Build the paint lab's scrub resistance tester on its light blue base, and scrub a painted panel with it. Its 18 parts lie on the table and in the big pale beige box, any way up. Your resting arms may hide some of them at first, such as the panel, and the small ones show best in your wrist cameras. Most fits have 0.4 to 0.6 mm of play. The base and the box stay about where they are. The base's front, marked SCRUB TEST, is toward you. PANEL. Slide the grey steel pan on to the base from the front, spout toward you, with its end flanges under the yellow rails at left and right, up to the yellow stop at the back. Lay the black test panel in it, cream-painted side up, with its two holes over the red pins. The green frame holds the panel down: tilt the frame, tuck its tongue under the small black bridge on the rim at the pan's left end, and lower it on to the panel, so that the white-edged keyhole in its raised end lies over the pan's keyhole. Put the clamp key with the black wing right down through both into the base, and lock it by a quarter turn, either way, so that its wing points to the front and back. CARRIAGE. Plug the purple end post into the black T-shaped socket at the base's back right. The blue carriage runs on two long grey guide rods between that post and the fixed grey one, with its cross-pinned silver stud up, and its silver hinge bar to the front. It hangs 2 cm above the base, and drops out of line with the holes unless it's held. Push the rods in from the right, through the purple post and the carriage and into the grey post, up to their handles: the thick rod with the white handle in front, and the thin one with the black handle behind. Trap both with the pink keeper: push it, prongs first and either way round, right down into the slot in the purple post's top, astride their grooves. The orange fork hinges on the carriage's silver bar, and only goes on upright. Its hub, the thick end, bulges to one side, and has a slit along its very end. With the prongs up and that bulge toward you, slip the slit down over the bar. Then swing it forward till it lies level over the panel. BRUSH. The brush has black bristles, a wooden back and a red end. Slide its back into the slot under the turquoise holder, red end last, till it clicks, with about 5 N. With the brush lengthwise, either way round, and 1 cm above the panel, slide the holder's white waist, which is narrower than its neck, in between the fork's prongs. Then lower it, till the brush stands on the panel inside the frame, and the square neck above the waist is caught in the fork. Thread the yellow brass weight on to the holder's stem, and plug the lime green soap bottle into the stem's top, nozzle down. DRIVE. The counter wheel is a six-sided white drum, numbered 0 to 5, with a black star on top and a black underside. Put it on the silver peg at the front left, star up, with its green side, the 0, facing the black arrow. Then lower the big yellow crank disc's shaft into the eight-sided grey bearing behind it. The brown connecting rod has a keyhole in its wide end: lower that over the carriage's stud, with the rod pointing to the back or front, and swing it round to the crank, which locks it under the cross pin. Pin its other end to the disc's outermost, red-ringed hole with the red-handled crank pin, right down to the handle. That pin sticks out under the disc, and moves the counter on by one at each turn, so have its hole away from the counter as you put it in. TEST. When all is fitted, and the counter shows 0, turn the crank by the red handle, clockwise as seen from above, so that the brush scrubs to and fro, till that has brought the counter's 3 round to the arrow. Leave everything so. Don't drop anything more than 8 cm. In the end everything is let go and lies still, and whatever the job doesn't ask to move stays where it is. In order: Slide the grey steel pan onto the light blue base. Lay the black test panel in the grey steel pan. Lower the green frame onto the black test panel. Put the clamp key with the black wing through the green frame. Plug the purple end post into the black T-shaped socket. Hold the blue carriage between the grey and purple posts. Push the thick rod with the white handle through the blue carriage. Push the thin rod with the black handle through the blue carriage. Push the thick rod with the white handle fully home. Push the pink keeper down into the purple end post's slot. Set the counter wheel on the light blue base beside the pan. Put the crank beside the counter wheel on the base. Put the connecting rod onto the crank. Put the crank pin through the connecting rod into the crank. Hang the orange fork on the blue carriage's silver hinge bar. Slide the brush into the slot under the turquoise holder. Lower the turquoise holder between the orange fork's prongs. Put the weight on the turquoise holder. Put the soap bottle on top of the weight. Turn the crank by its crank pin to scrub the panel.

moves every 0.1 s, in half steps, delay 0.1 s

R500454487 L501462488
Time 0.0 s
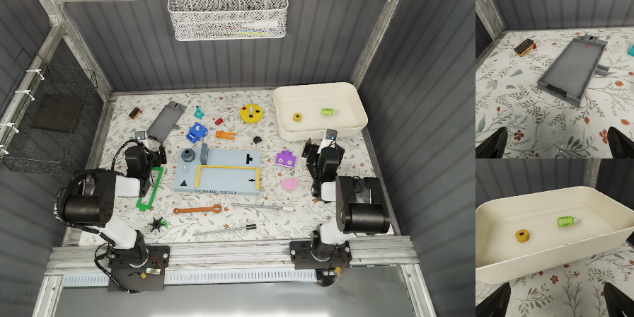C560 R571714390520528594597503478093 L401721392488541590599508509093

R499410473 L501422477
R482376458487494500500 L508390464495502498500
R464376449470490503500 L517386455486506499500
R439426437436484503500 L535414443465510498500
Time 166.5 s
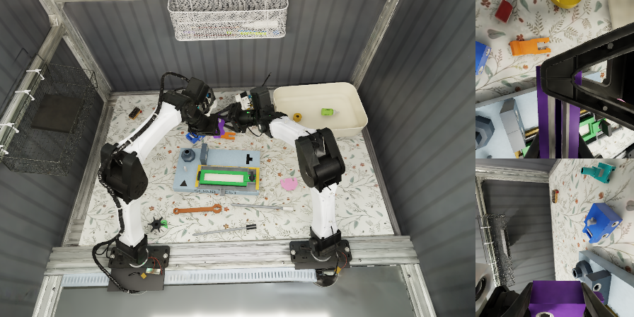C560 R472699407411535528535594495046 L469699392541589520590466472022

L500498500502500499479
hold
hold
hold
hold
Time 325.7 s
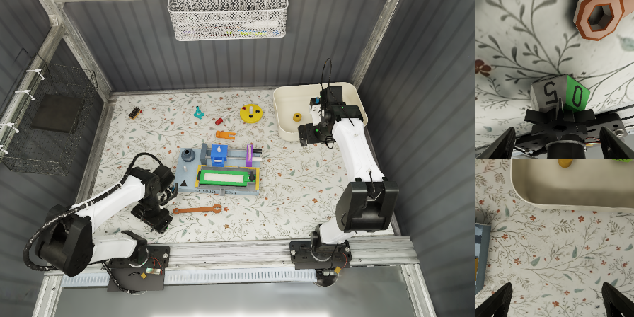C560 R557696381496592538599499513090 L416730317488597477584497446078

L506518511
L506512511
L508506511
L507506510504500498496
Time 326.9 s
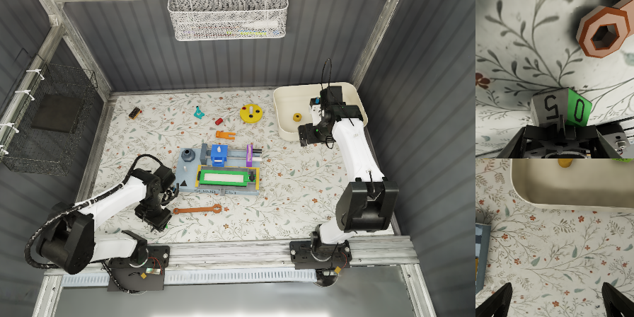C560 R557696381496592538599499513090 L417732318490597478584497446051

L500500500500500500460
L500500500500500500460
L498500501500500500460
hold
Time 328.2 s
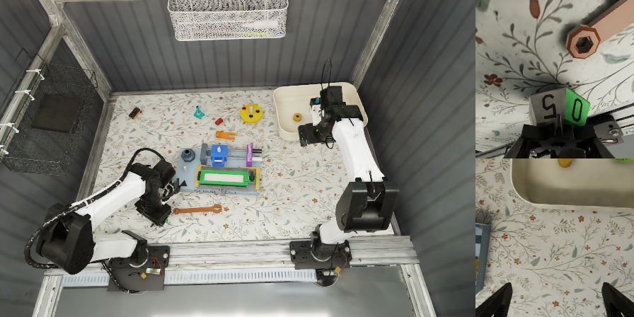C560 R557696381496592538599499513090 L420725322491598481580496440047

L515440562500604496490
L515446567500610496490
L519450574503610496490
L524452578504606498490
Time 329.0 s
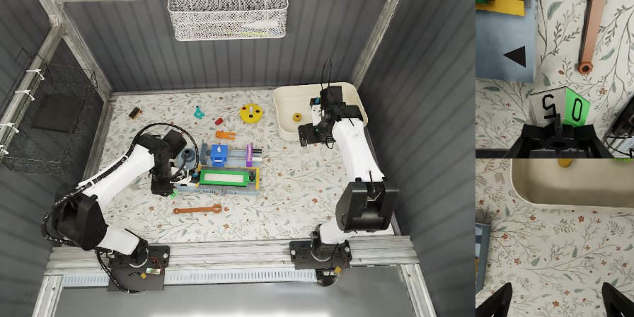C560 R557696381496592538599499513090 L430711346486599498494497400047

L534472593510600506490
L535474595511600508490
L539478599515598510490
L542480604517598511490
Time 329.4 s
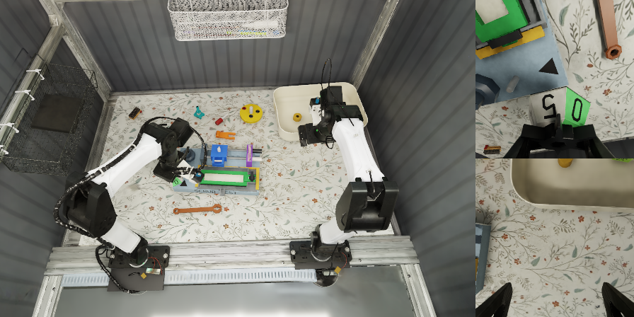C560 R557696381496592538599499513090 L434709357484599506456499410047

L540496596516582509490
L537508587514566509490
L523518556508542507490
L513520534505526504490
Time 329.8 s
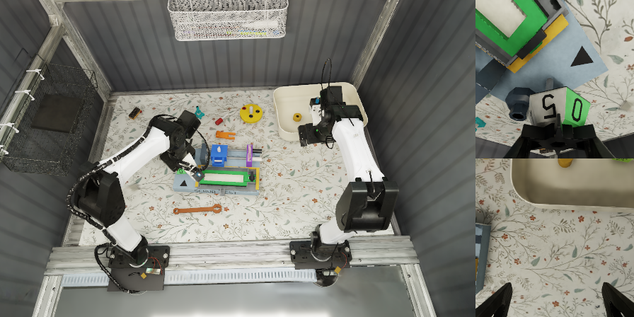C560 R557696381496592538599499513090 L439711368484598515427499432047

L508510519505516502490
L502508508504510503490
L500506504501508502490
L501502506501506502490
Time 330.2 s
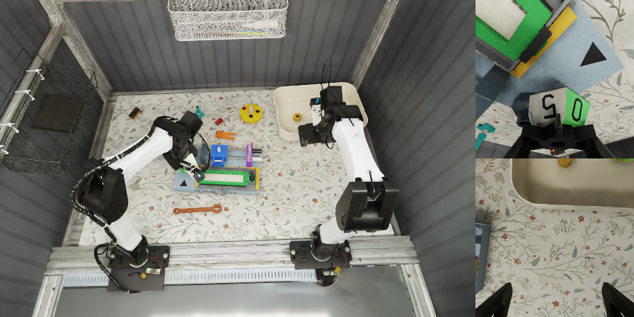C560 R557696381496592538599499513090 L440714370484597517423499437047

L503500505503506501490
L503498505
L503500505
L503498505
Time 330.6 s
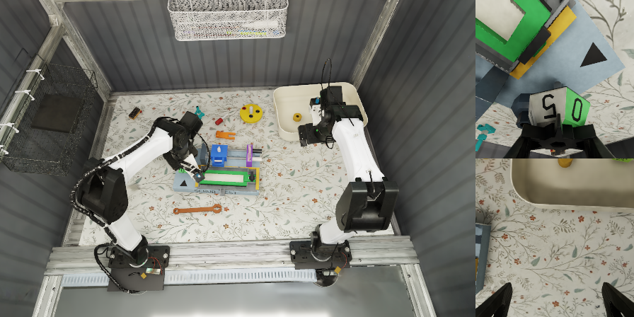C560 R557696381496592538599499513090 L440714370484597518422499437047

L502498504
hold
hold
hold
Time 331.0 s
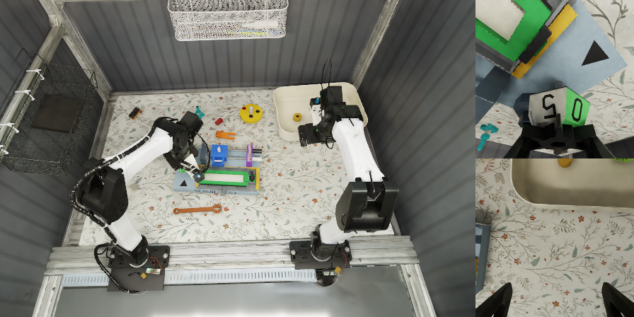C560 R557696381496592538599499513090 L440714370484597519421499439047

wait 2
L500504500499498503490
L500510500497498506490
L499516498495498507490
L497512499496496505490
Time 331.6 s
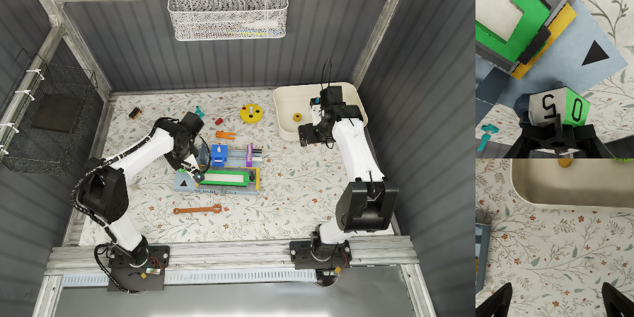C560 R557696381496592538599499513090 L441715370483597518421497439047

L497504499
hold
hold
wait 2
L496498497498496501490
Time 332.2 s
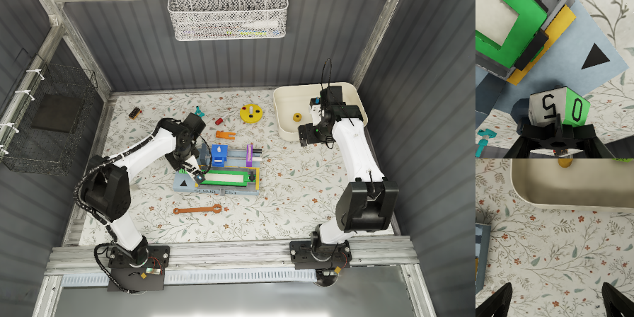C560 R557696381496592538599499513090 L441716370481597517421496439047

L496498497
hold
hold
hold
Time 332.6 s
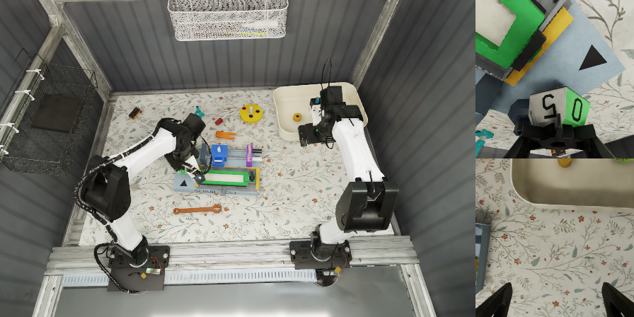C560 R557696381496592538599499513090 L440716370481597516422495438047

hold
hold
hold
hold
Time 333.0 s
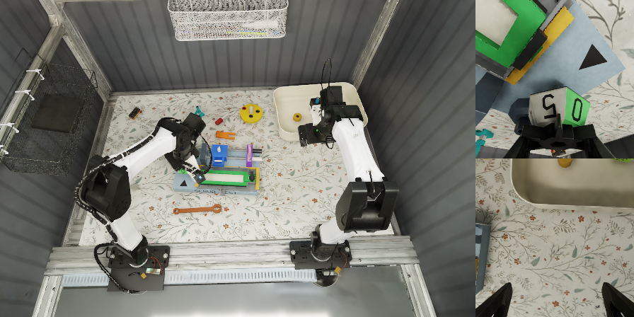C560 R557696381496592538599499513090 L440716370481597516422495438047

L501506502
L501512502
L501514502
L501518502
L501522502
L500524500
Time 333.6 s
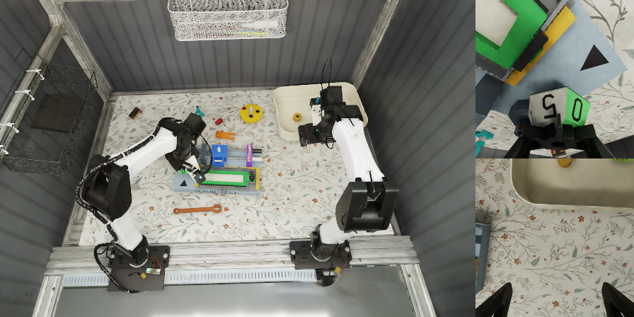C560 R557696381496592538599499513090 L440717370481597516422495438047

L499528498
L499532498
L500530500500498500490
L500528500
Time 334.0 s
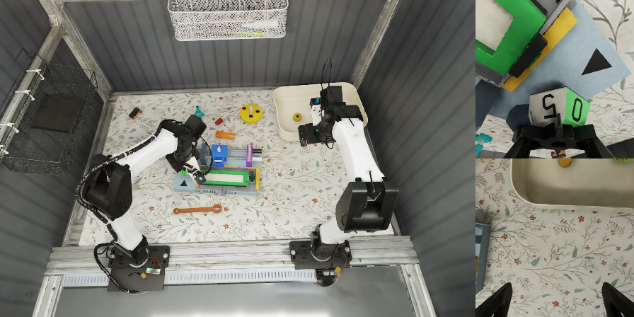C560 R557696381496592538599499513090 L440719370480597516422494438047

L500528500
L500526500
L500528500
L500532500
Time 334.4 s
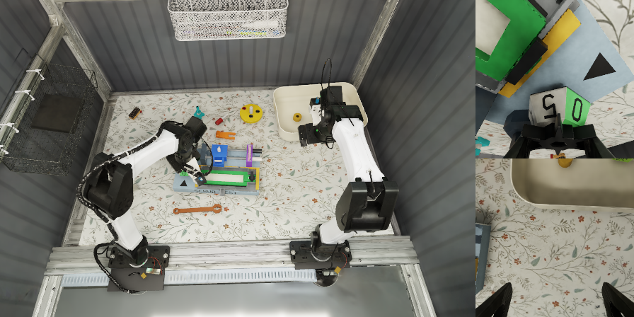C560 R557696381496592538599499513090 L440721370480597515422494438047

L500500500
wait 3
L502506499502500504490
L502510499506498506490
L499512498507498501490
L497512499510498497490
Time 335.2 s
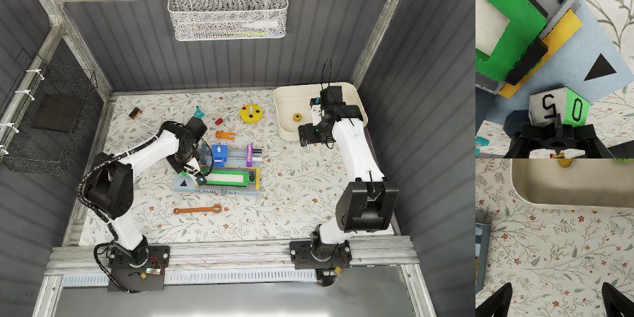C560 R557696381496592538599499513090 L440721370480597516422494437047

L497514499507500492490
L497514499501500488490
L500516500494500489490
L500516500488500490490
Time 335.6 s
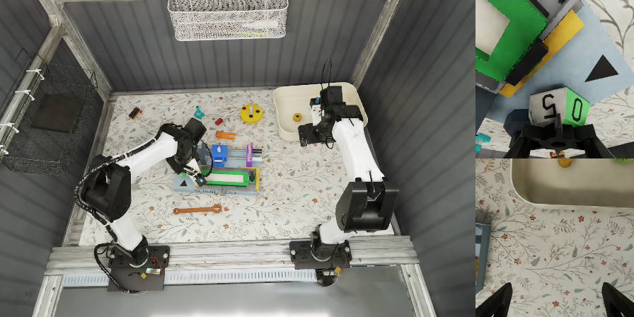C560 R557696381496592538599499513090 L440721370482597518423497436047

L501516502487502498490
L501514502486504503490
L502508499493504508490
L502504499498504510490
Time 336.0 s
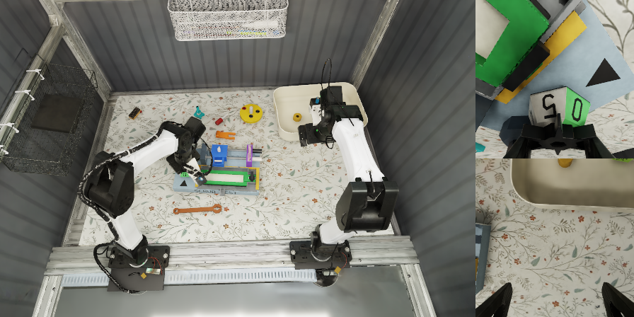C560 R557696381496592538599499513090 L440723370482598513423494436047

L502506499503504510490
L500508500508502511490
L499508498512502505490
L497510499514502501490
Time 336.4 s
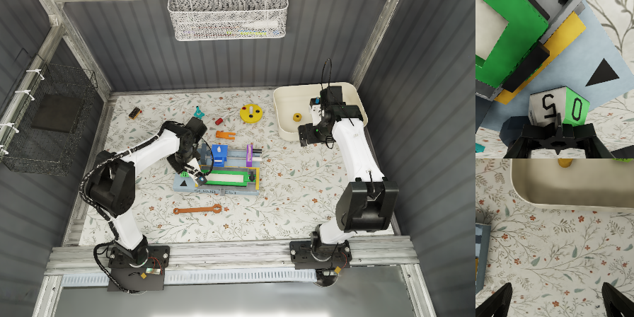C560 R557696381496592538599499513090 L440723370480597513423493436046

L497512499512502496490
L497512499507502492490
L498514501500502491490
L500514500494500489490
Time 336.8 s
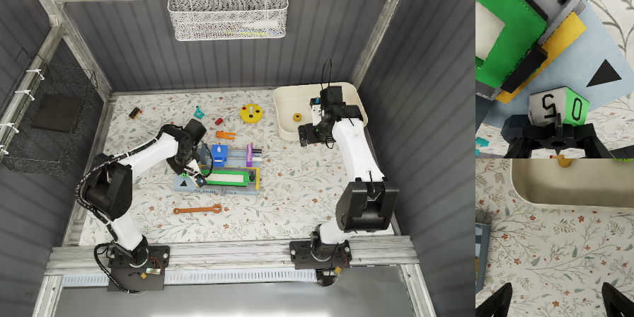C560 R557696381496592538599499513090 L440723370481597518422496437046

L500516500494500497490
L500516500492500502490
L502514499496502505490
L502510499500502504490
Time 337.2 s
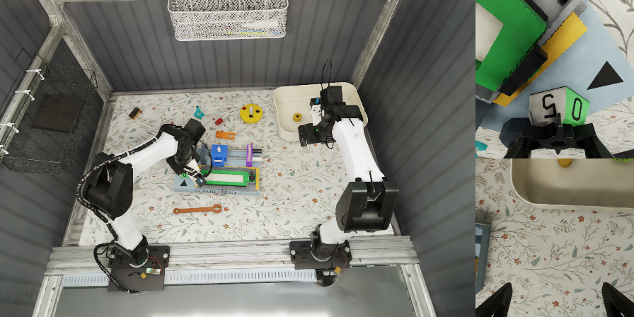C560 R557696381496592538599499513090 L440724370482597515423495437046

L502512499
L498512501
L498512501
L498512501
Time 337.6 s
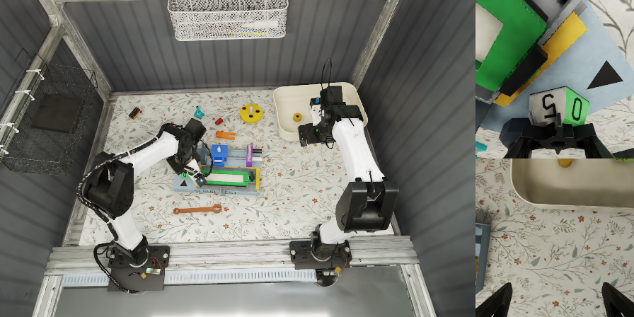C560 R557696381496592538599499513090 L440724370482597515422495437046

L498512501
L498512501
L498512501
L498512501
L500506500
L502500499
L501500502500500500528
L501500502500500500528
L501500502500500500525
hold
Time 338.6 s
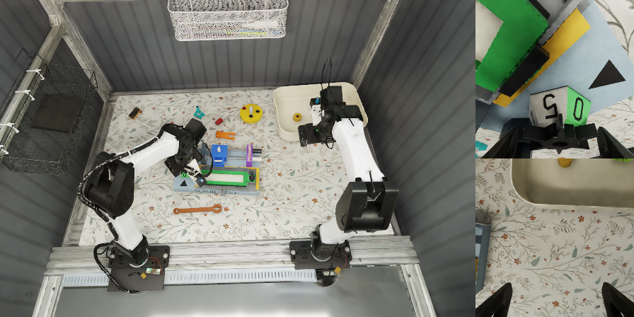C560 R557696381496592538599499513090 L440724370481597516423495437072

L503498496
L503498496
L503498496
L503498496
L501498497
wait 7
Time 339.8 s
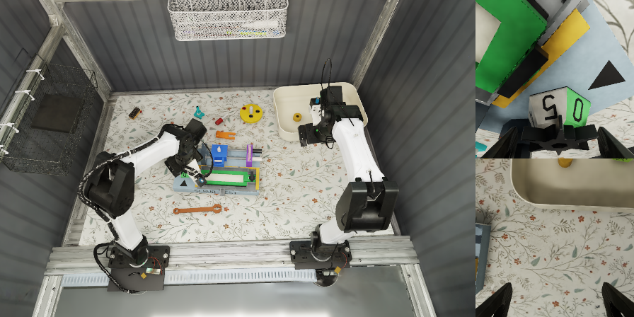C560 R557696381496592538599499513090 L440724370481597515423494437073

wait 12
R482500521504496500500 L504484498
R465500541508494502500 L505470497
R446498572515494503494 L515434499505490493500
R429494597522492504494 L522404499509480486500
R430486607528494506485 L534412504516456471500
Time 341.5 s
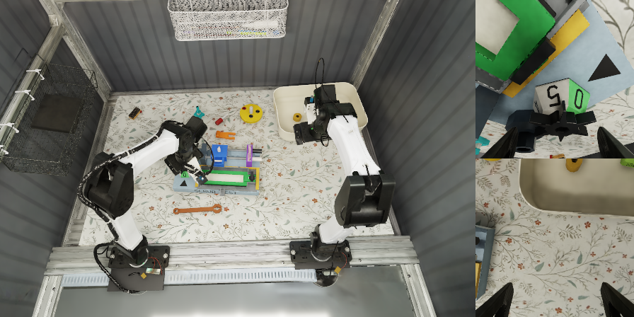C560 R552698385494592539599499517086 L442719371482597516424497435073

R437484606531498506489 L540436511523434458500
R437484611533498507488 L542466511522422448500
R430488615535496506494 L550478521524416442500
R423496616533494507491 L555478527522416436506
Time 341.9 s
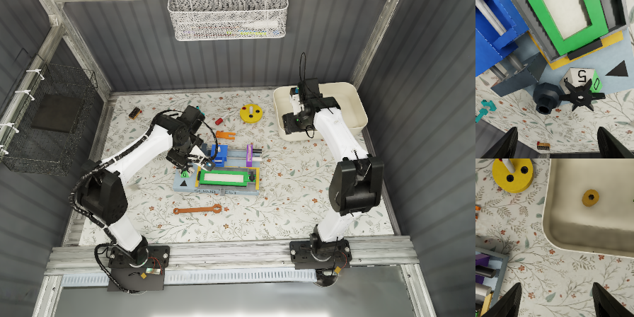C560 R542699399490587548598500521069 L447707373495597524447518417073

R422504612529494507494 L557476531522420434506
R428502607529494507486 L556472533520422431500
R431496605532494508489 L557468535519426429500
R424504608533494507493 L557466535515428426500
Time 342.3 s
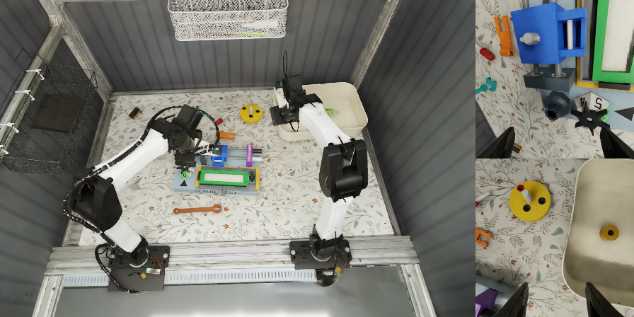C560 R530704414485582555596500527054 L452703376510594534489535407078

R417512617534492509500 L560462536512432425500
R411530618529492507500 L561460538510436422506
R410544612526490506500 L561458538510438420506
R424540595523492506500 L559456539506442418506
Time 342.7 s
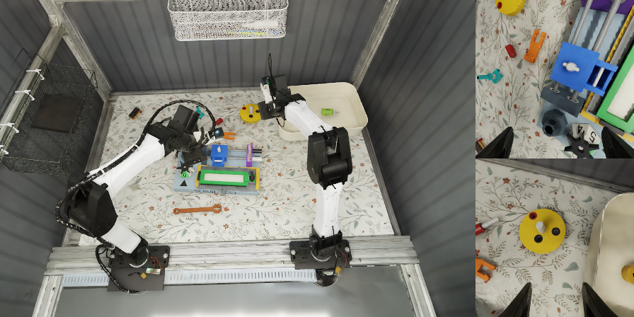C560 R518711428479576561595500532050 L458699379526586544532535412083

R435532578521494505500 L559452539505444416500
R454512558518496504500 L563444541502446410500
R466498547515498503500 L560440540500448407500
R478486535514500504500 L562436540498452406500
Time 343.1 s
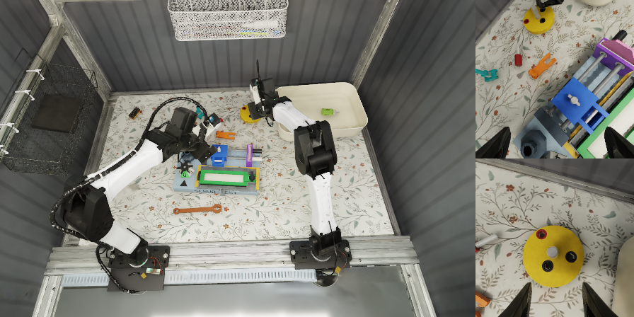C560 R510720437476574563594500535050 L464696382542575552565516425087

R485484526513500502500 L561434538497456404500
R487488518510500502500 L561430538493460402506
R488490516508500502500 L560426536491464398506
R488490516507500501500 L560420536488470397500
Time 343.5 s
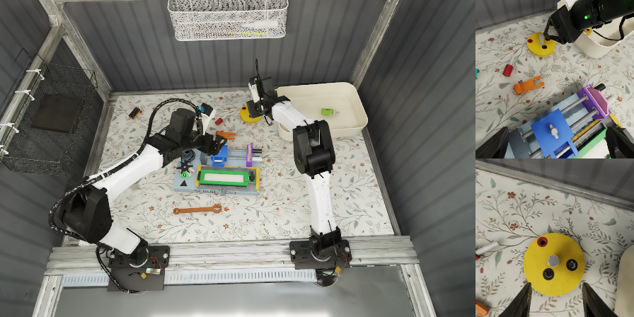C560 R509720439476572565594500535050 L470692386556559558580480443090

R488492516507500501500 L559420534487474396500
R489492513507500501500 L558424532482480394500
R493496508 L557434531478484394500
R497498504 L554454528474490405500
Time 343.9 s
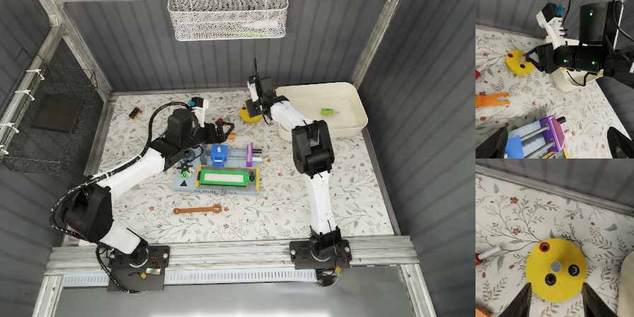C560 R507719441475570567593499536050 L477684389569536563568439460092

L550466526474494414500
L541474521481498431500
L534480518486500444500
L524484512493500461500
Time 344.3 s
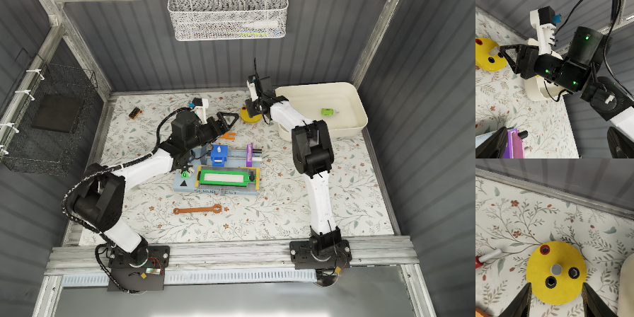C560 R507718441475569568593499536050 L484684394576519562540411477092

L518486508498500471500
L512488505503500480500
L509490504507500487500
L506494503507500492500
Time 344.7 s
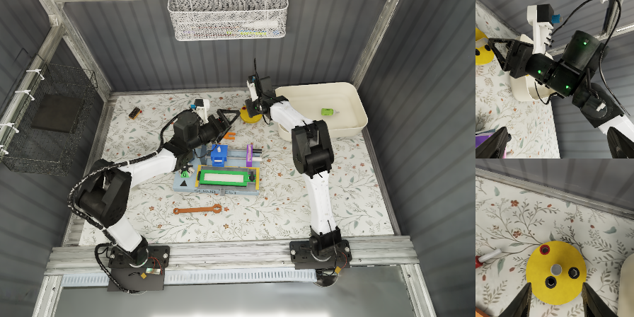C560 R507718441475569568593499536050 L486683394578514561532407481092

L506496503508500494500
L505498504509500495500
L504498503509500495500
L504496503507500496500
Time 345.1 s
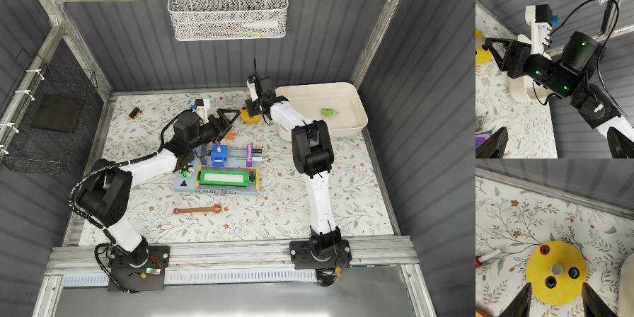C560 R507718441475569568593499536050 L486683394578513561531407481092

L503494501507500496500
L501490502507500496500
L500494500
hold
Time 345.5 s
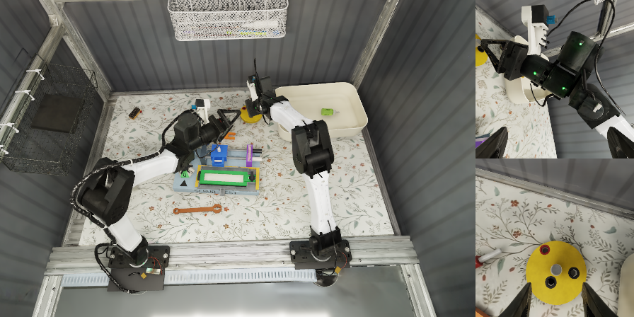C560 R507718441475569568593499536050 L487682395578510562529407478092

hold
hold
L498504501
L498504501
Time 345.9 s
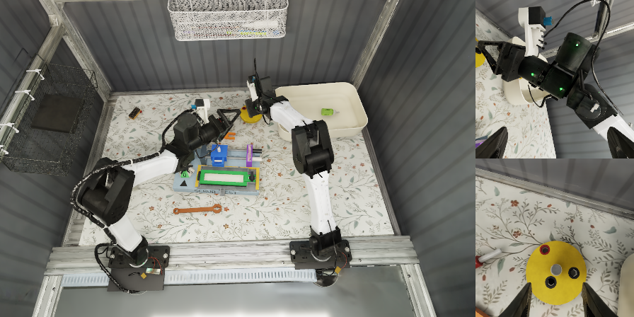C560 R507718441475569568593499536050 L487682395578508562528407477092

L498504501
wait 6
R498522508498492501500
R495538516498486501500
R493546522498482501500
R491536525503484501500
R490510528508488502500
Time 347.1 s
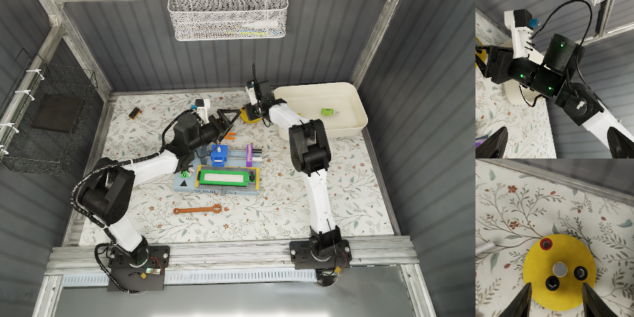C560 R506727441473573563592500539050 L487682395578509562528407477092

R488490529511490503500
R486484530514492504500
R487486527512492505500
R488494524509494504500
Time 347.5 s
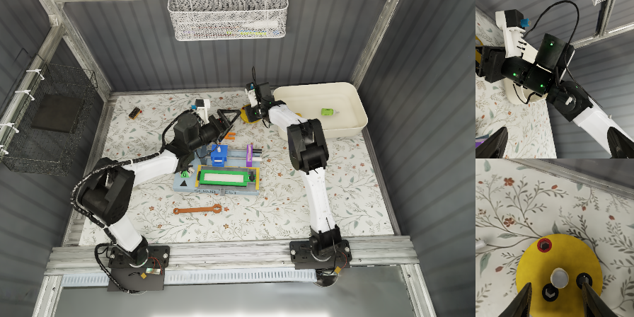C560 R506731443471572563591500542050 L487682395578509562529407478092

R491492521508494502500
R493492522508496502500
R493490522508496502500
R492486523508496502500
